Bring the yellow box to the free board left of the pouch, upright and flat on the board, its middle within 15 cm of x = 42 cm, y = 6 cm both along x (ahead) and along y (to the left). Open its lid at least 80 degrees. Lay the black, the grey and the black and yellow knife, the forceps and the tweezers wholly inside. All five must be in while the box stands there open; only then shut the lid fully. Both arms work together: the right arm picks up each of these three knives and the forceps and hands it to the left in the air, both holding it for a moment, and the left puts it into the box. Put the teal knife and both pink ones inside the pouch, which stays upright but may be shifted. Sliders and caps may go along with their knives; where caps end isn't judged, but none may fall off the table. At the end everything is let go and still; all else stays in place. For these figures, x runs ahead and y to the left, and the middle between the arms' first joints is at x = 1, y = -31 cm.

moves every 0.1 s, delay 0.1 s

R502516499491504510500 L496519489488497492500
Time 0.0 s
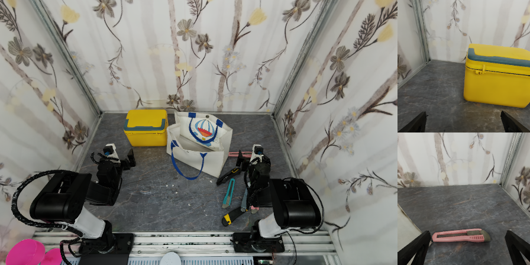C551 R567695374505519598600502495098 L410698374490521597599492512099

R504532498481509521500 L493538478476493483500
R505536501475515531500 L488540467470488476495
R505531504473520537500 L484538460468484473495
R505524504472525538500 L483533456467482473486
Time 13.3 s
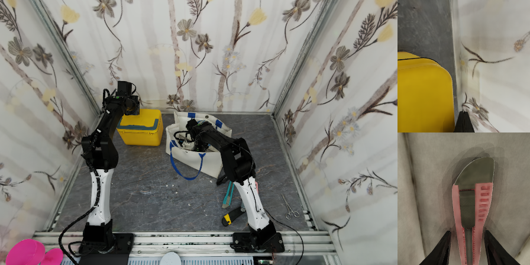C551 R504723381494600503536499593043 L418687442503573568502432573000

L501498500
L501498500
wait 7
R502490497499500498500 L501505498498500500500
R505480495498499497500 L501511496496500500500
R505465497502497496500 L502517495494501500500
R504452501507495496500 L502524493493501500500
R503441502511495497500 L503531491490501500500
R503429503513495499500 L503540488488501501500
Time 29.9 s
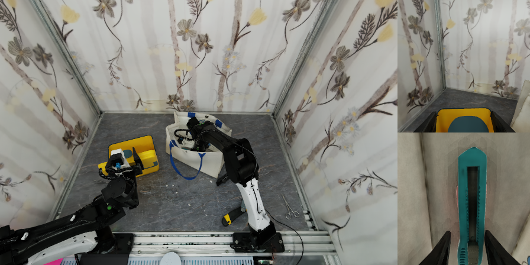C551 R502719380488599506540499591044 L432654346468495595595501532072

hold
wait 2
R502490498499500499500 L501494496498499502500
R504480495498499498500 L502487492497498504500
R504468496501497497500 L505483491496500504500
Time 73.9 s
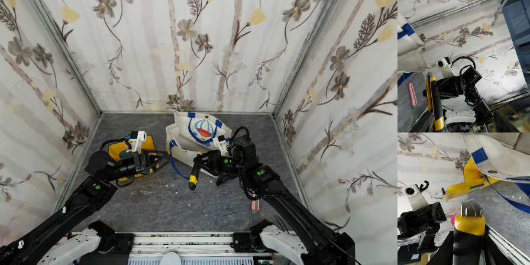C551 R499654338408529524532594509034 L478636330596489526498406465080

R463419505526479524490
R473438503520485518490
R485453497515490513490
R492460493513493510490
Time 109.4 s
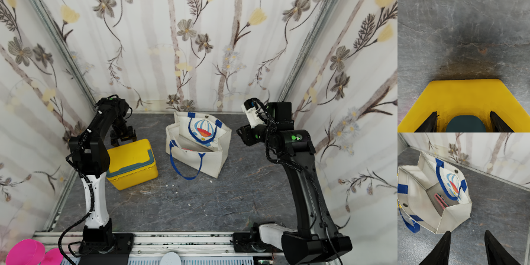C551 R545640363467565568590499545044 L415698381505599486593500536070

L491478530521499507500
L491463529527499510500
L492445528533498511500
L496435520536498512500
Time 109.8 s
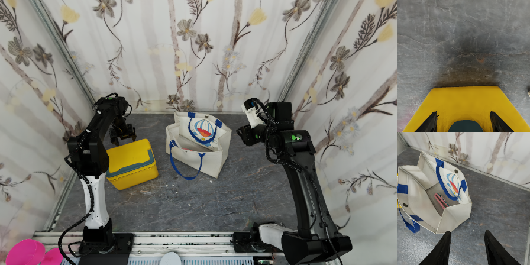C551 R545640363467565568590499545044 L413694385500600498594501535070

L499433514538497512500
L503436501537496512500
L505437493538495512500
L507446491532496509500
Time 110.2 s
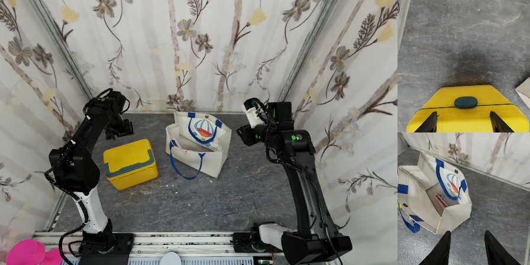C551 R545640363467565568590499545044 L415680381491597521594502533070

L507454492527497506500
L502469503520497504500
L498483509515496503500
L497488513512495502500
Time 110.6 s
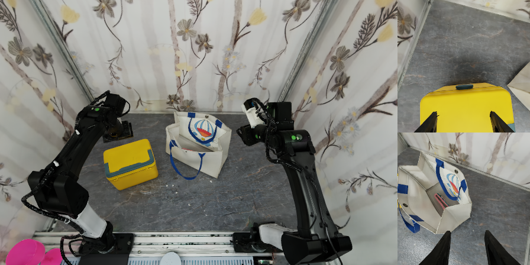C551 R545639363467565568590499545044 L418669374486592537595502531070

L498488513512496501500
L498486513512496500500
L499487513511496500500
L499486512511497500500
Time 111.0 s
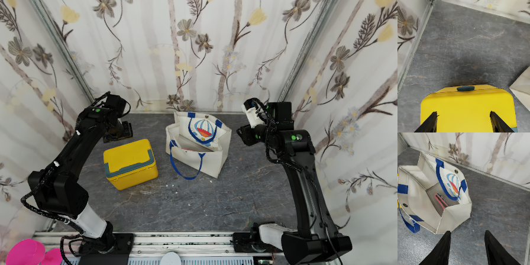C551 R545639363467565568590499545044 L417670375484591538595503533070

L500487510509498500500
L500490507507499500500
L500495505503499500500
L501500503
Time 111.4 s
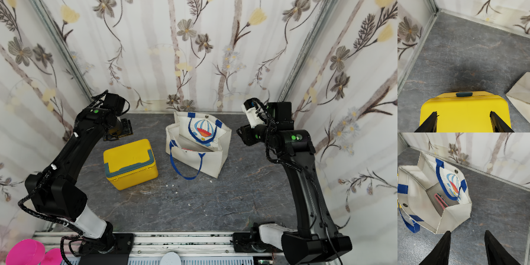C551 R545639363467565568590499545044 L417666377483587546594500535070

L501502501
L501502501
L500502501
L500502501
L500502501
L500502501
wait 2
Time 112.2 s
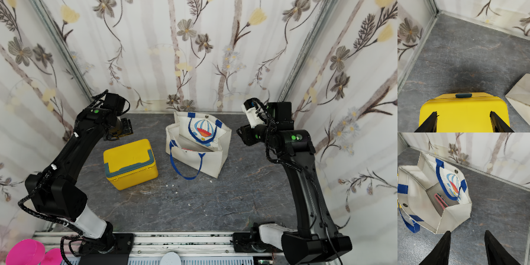C551 R545639363467565568590499545044 L417666377483587546594500535070

hold
hold
hold
hold
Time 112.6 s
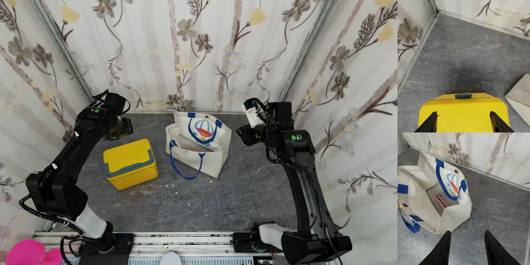C551 R545639363467565568590499545044 L417666378483587546594500535070

hold
hold
hold
hold
hold
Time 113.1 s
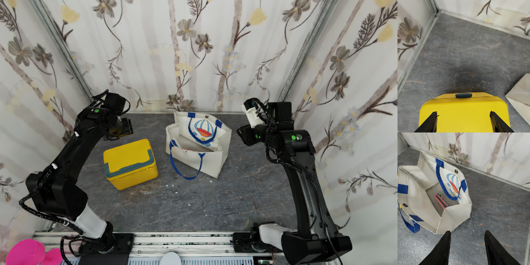C551 R545639363467565568590499545044 L417667377483587545594500535070

hold
hold
hold
hold
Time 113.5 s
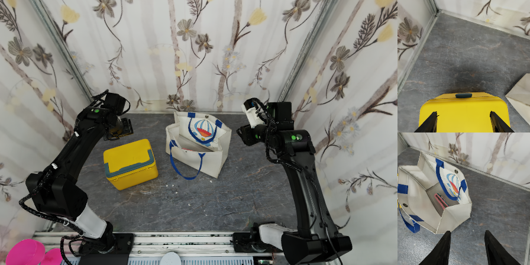C551 R545639363467565568590499545044 L417667377483587545594500535070

hold
hold
hold
hold
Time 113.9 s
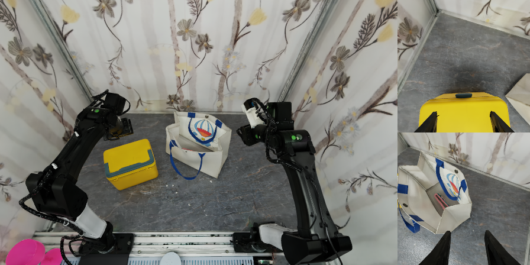C551 R545640363467565568590499545044 L417667377483587545594500535070

done
